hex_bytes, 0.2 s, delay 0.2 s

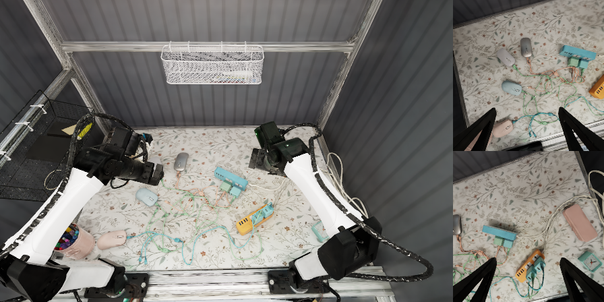R 151 646 457, 7 87 48, 96 7 -26, 96. L -268 628 417, 11 87 48, 97 1 -26, 96. Camera 885, 0 78 63, 100 0 0

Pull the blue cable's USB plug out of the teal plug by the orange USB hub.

7F07D17AD7E479881F0008048017F8800800800000
